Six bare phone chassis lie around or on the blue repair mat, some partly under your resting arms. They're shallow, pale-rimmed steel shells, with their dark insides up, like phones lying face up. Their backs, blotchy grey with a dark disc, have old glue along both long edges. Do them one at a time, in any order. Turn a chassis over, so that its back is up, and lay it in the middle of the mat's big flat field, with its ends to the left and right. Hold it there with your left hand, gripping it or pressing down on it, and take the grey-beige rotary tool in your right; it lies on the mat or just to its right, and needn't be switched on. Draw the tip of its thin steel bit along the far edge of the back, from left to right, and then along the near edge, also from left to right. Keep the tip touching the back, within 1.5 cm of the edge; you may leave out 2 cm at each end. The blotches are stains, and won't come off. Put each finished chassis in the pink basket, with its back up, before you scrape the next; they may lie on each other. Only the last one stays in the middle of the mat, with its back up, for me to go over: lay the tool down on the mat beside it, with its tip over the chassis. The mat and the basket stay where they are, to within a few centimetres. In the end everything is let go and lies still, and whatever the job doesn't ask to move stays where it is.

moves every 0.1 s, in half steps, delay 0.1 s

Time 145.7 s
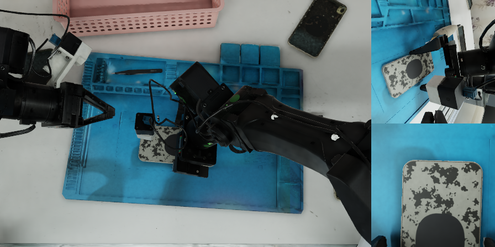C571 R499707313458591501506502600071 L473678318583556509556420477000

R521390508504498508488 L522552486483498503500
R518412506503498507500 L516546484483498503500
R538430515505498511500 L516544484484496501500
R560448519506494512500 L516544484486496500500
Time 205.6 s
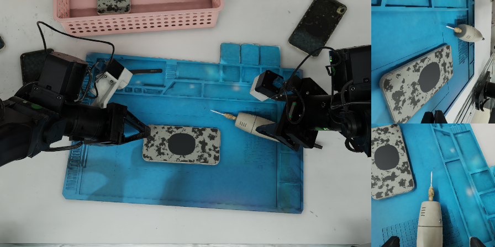C571 R538692323438574526535497594059 L486697316580560504559421483000

R499494502 L500482503502498494500
R498494503 L500488500
R498494503
R499494504
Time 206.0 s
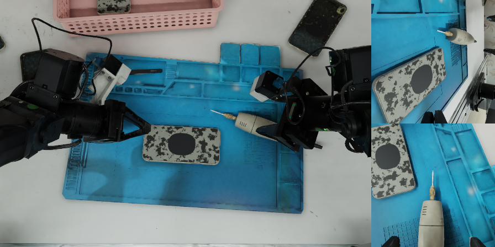C571 R538692323438574525535497594059 L487694316582557506557420483000

R499494504 L498504499
R499494504
R498494503
R499496502
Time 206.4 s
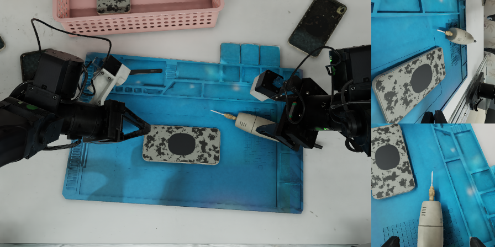C571 R538692323438574526535497594059 L487694316582557506557419483000

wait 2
R497518505504502501500 L500528503493500503500
R494538508509502501500 L500554507487500505500
R494556508510502503500 L497578500479498509500
R495566507509504501500 L495582497476498510500
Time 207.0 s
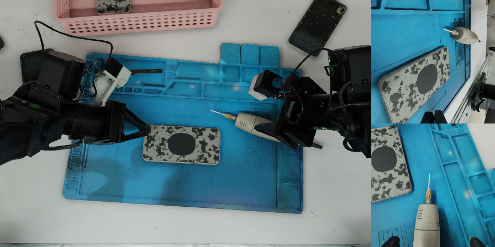C571 R537695324437573527534494594059 L486701316581559502559420489000

R497542508509504501500 L498564499481500506500
R496518512509504501500 L500556500484500506500
R501504513507504500500 L502534504489500505500
R502508504 L506514509
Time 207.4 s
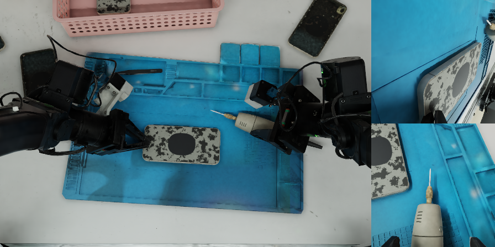C571 R537699325436571530535492593059 L486709315579561496561421497000

R503526495495504497500 L500512507
R506538492491504496500 L501512506
R506546487486504495500 L501512506
R508538486486504495500 L501512506
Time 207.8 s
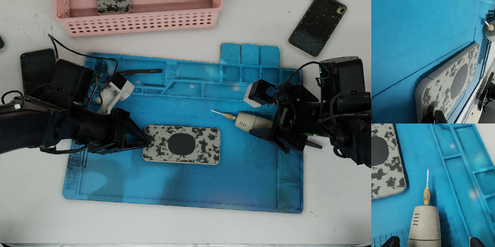C571 R537702325437572528535494594059 L486709315579561496560420497000

R506532487488504496500 L499512504
R507530490491504496500 L496512502
R507532490491504496500 L494512498
R506530492491504496500 L495510497
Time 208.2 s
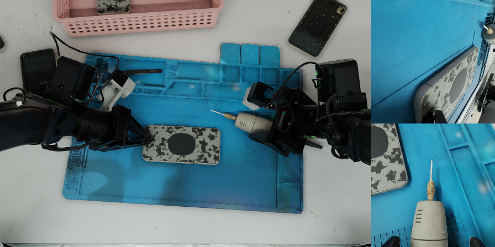C571 R537706324438574525535498594059 L486709316580560496560420497000

R506530492491502496500 L495510497
R506526492491502496500 L495510497
R505520493492502497500 L495510497
R505512496 L494510498
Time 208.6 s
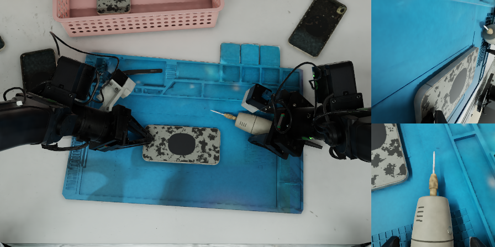C571 R537709323438575523535501594059 L486709316580560496560420497000

R504508498 L494510498
R504506498 L494510498
R504506498 L497510498
R504506498 L497510498
R504506498 L496510499
R503504500 L494510498
L494510498
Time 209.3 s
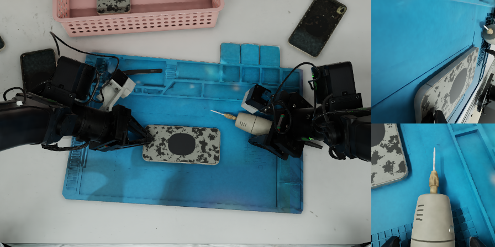C571 R537709323439576522536502593059 L486709316579561496560420497000

L495510497
L495510497
L495510497
R501500498500500500460 L494510498
R501500498500500500460 L494510498
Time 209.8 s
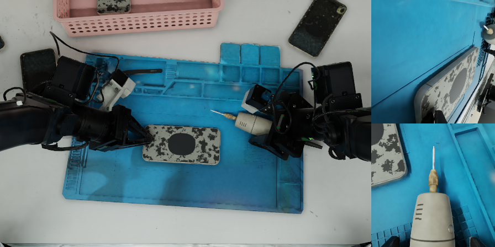C571 R537710323439576522536502593040 L486709316579561496560420497000

R501500498500500500460 L495510497
R500500500500500500465 L497510498
R500500500500500500465 L494510498
R500500500500500500465 L494510498
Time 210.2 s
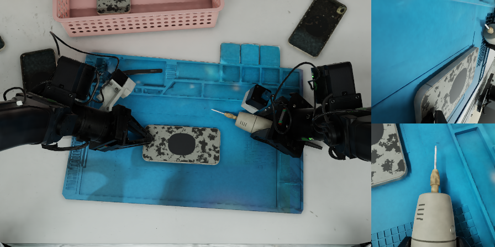C571 R537710323439576522536502593035 L486709316579561496560420497000

R500468500 L495510497
R498438499 L497510498
R483404503501496488490 L495510497
R466380510503490478490 L494510498
R447404506500486466490 L494510498
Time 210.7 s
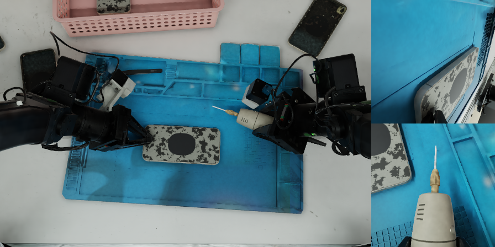C571 R536701324441578521535501594035 L486709316579561496560420497000

R445442495494486457490 L495510497
R452476485487488449490 L495510497
R458492490486490444490 L495510497
R453490496491490444490 L494510498
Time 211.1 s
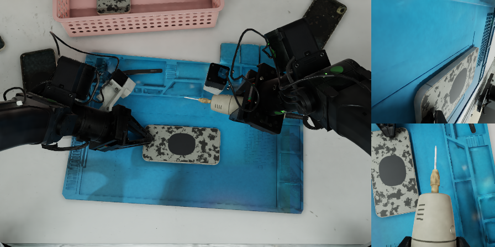C571 R522689325457589515522494597035 L486709316579561496560420497000

R448484500495488445490 L494510498
R442494498497486456490 L495510497
R448506497496488468490 L495510497
R460514494496490478490 L495510497
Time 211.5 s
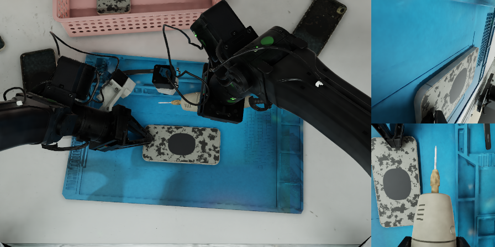C571 R511688326474596511511492599035 L486709316579561496560420497000

R466512496497492483490 L494510498
R471504499500494490490 L494510498
R472500502502494494490 L495510497
R474500501502494497490 L495510497
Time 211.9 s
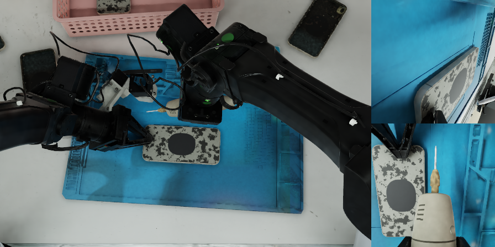C571 R505691325482598507505494600035 L486709316579561496560420497000

R474500501 L496510499
R474500501 L494510498
R476498503503496500490 L494510498
R478498504503496500490 L495510497
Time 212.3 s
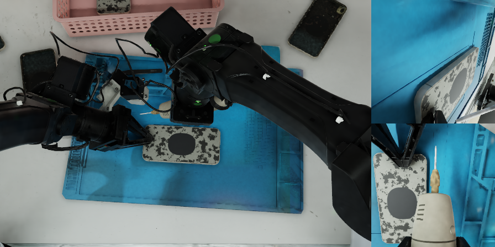C571 R501692325483598507503493600035 L486709316579561496560420497000

R478498504503496500490 L495510497
R479498502500496500490 L495510497
R484498501 L495510497
R490496500 L495510497
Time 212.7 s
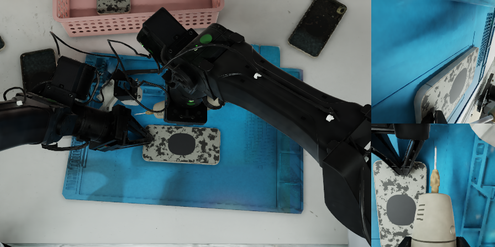C571 R499693326483598507502493600035 L486709316579561496560420497000

R493494500 L494510498
R493494500 L494510498
R492494501 L495510497
R493496500 L495510497
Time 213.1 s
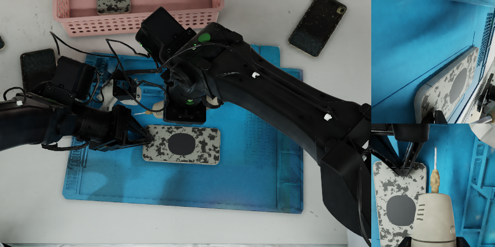C571 R499692326483598507502493600035 L486709316579561496560420497000

R496498499 L494510498
L494510498
L495510497
L495510497
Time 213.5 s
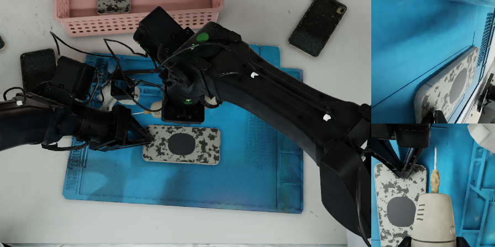C571 R498692326483598507501493600035 L486709316579561496560420497000

R518514488498500496490 L495510497
R536526477491502491490 L494510498
R540530475491502491490 L494510498
R537520479493502493490 L495510497
R523504489 L495510497
R513494495 L495510497
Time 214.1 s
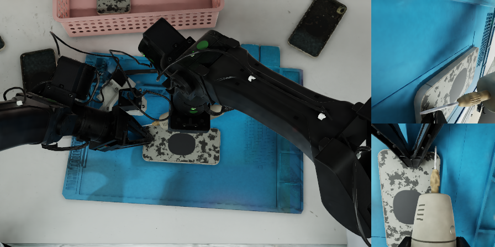C571 R502697322488599502501498600035 L486709316579561496560420497000

R512492496 L494510498
R512492496 L494510498
R512492496 L495510497
R512492496 L495510497
R512492496 L495510497
R507488500 L494510498
R507498500500500500490 L495510497
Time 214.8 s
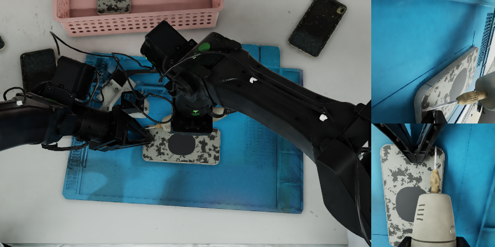C571 R503697321488599502501498600035 L486709316579561496560420497000

R510512497498500496490 L495510497
R516524494495502494490 L495510497
R521528495493504493490 L495510497
R528524495493506493490 L495510497
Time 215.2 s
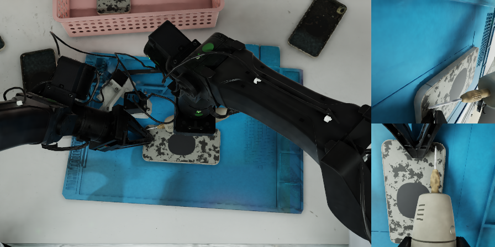C571 R505697321489599501501499600035 L486709316579561496560420497000

R535520496495506494490 L494510498
R546518494496508492490 L494510498
R554516489495508489490 L495510497
R559514490494510488490 L495510497
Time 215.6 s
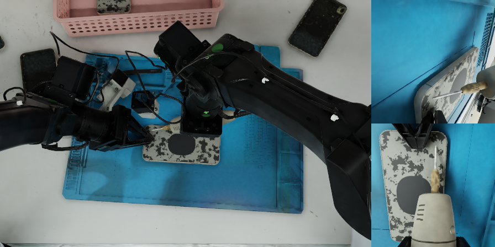C571 R509698320488599499505501600035 L486709316579561496560420497000

R558512487494510488490 L494510498
R558512487494510488490 L495510497
R559512486494510488490 L495510497
R558510485494510488490 L495510497
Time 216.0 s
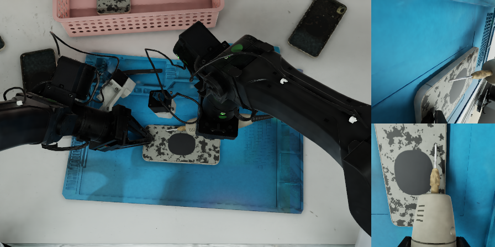C571 R516699319489599498510503599035 L486709316579561496560420497000

R558510485494510488490 L495510497
R558510485494510491490 L495510497
R556510483494510491490 L495510497
R556510483494510491490 L495510497
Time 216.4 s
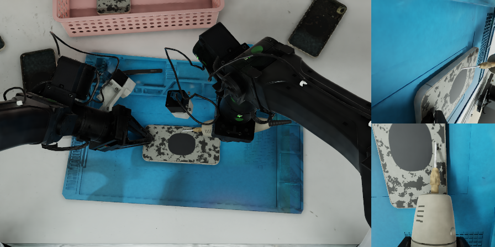C571 R524699318491600497516504599035 L486709316579561496560420497000

R552510486494510491490 L495510497
R552510486494510491490 L495510497
R553510484494510491490 L495510497
R553510481494512491490 L495510497
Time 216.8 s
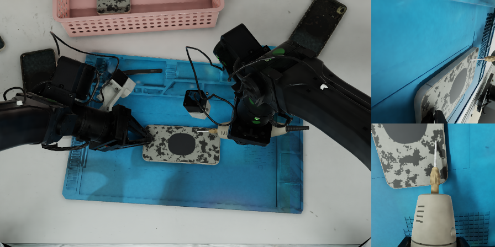C571 R530699317492600497521505598035 L486709316579561496560420497000

R553510481494512491490 L495510497
R543488481502510497490 L495510497
R534466480509506501490 L495510497
R494466474510494500490 L495510497
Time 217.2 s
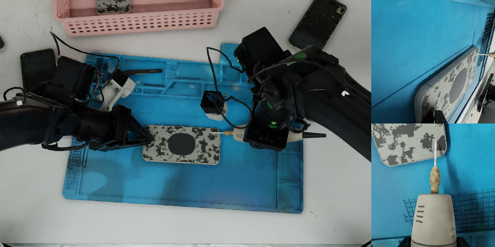C571 R537698315492600498526504596035 L486709316579561496560420497000

R456476469507484497490 L495510497
R437496465499480492490 L495510497
R425500464498478489490 L495510497
R422496471500480490490 L495510497
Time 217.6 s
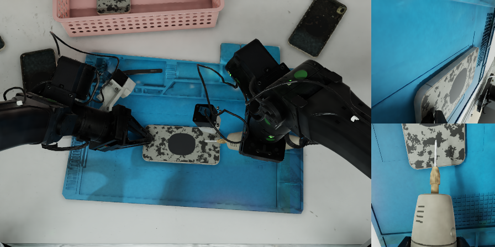C571 R530693308492600502515500599035 L486709316579561496560420497000

R427498475501482488490 L495510497
R423502480500484490490 L495510497
R422506486500484490490 L494510498
R423510491501486491490 L495510497
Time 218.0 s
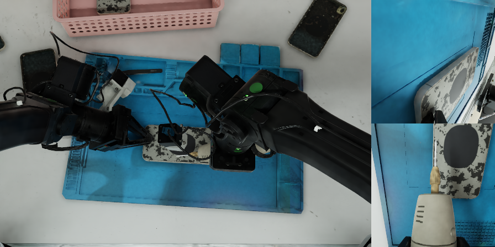C571 R516691304493600502501498600035 L486709316579561496560420497000

R425514498502488494490 L495510497
R432516506502492494490 L494510498
R440518509502496494490 L494510498
R449518510501498496490 L495510497
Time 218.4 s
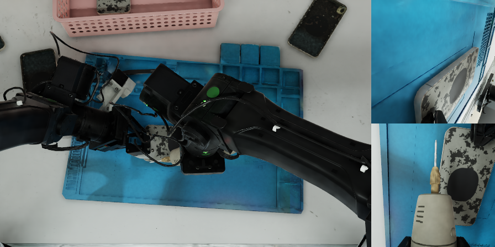C571 R505691305493600503494496600035 L486709316579561496560420497000

R459518505499498494490 L495510497
R465516504 L495510497
R468516504499498494490 L494510498
R472516502 L494510498
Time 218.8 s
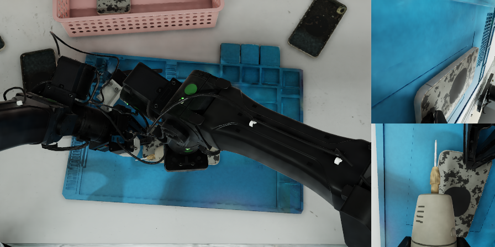C571 R500692306493600504492496600035 L486709316579561496560420497000

R474518501 L495510497
R476518503499498494490 L495510497
R476518503 L495510497
R477518501 L494510498
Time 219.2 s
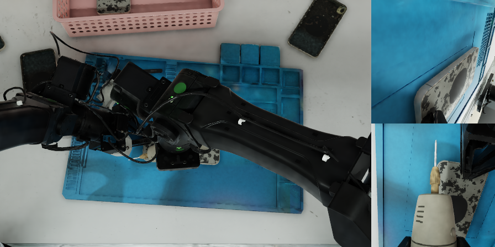C571 R497692306493600504491496599035 L486709316579561496560420497000

R483518500 L494510498
R488518499 L495510497
R491516499 L495510497
R491516499 L495510497
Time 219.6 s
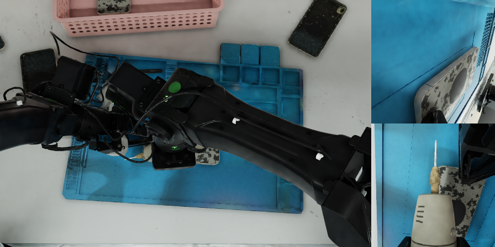C571 R496692306493600504490496599035 L486709316579561496560420497000

R491516499 L494510498
R493514500 L495510497
R496508499 L495510497
L495510497
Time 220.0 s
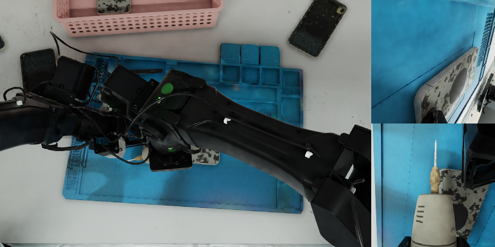C571 R495695306495600503490497599035 L486709316579561496560420497000

L494510498
L495510497
L495510497
L494510498
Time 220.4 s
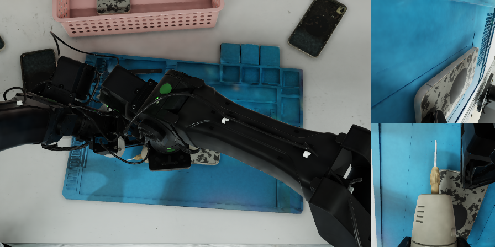C571 R495694306495600503491496599035 L486709316579561496560420497000

R526506509498506499490 L495510497
R552512517496512495490 L495510497
R554514517496512495490 L494510498
R550506516498512496490 L495510497
R527494510502506501490 L495510497
R515488503 L495510497
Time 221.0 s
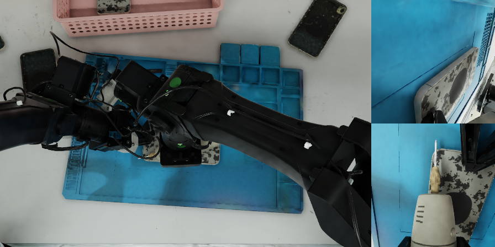C571 R501698308500600501496499600035 L486709316579561496560420497000

R510488503 L494510498
R510486503 L495510497
R510486503 L495510497
R510486503 L495510497
R508488503 L495510497
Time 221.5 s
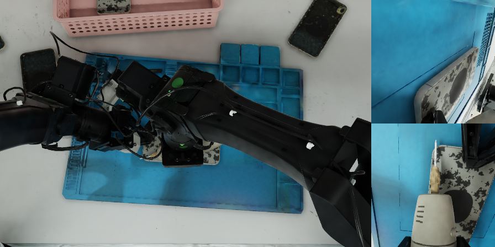C571 R502697308500600501496499600035 L486709316579561496560420497000

R504494505 L495510497
R509508501497502498490 L495510497
R513518499496502495490 L495510497
R518524498493502493490 L495510497
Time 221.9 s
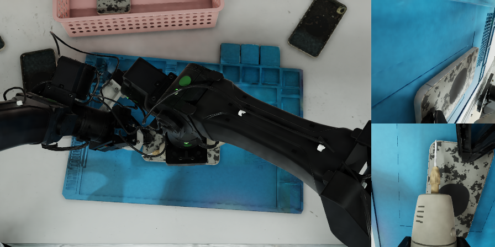C571 R503696308499600502497498600035 L486709316579561496560420497000

R522528496491502491490 L495510497
R528524495493504493490 L494510498
R533522492493504493490 L495510497
R540516489493506493490 L495510497
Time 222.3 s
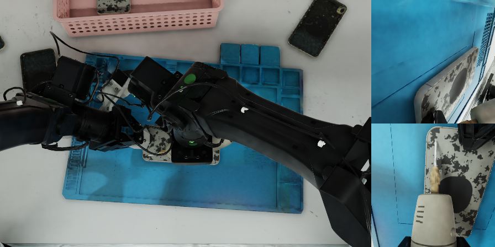C571 R506698309500600500499500600035 L486709316579561496560420497000

R550514484493506490490 L495510497
R559512483492508487490 L494510498
R559510483492506487490 L494510498
R559506483494506488490 L495510497
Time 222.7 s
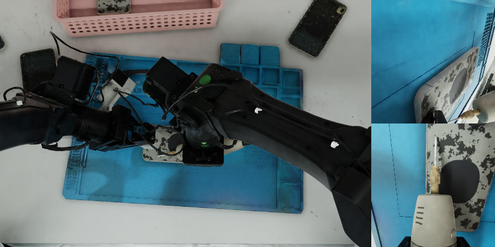C571 R512699308501600498503502600035 L486709316579561496560420497000

R559506483493508490490 L495510497
R557504482493508490490 L495510497
R554504482493508490490 L494510498
R552504483494508491490 L494510498
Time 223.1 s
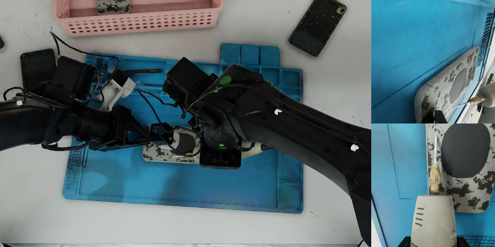C571 R520699306503600497508503600035 L486709316579561496560420497000

R553504481493508493490 L495510497
R553504481493508493490 L495510497
R553504481493508493490 L494510498
R550504482493508493490 L495510497
